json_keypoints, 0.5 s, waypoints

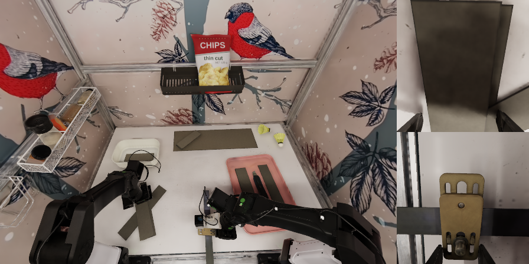R 108 -54 59, -8 31 -95, 100 0 -8, 33. L 244 282 19, 7 1 -100, 35 -94 1, 70. Camera -62 18 811, 68 -1 -73, -2 -100 -1
{"right": {"points": [116.9, -90.7, 172.9, 81.4, -53.7, 61.2, 133.9, -53.9, 56.9]}, "left": {"points": [236.0, 280.2, 138.6, 259.9, 239.4, 19.4, 228.5, 324.2, 18.4]}}

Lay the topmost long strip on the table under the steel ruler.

{"right": {"points": [116.8, -90.5, 173.0, 88.3, -53.7, 60.7, 127.0, -53.9, 57.5]}, "left": {"points": [234.4, 282.6, 134.5, 261.6, 242.4, 15.6, 229.8, 328.1, 14.5]}}
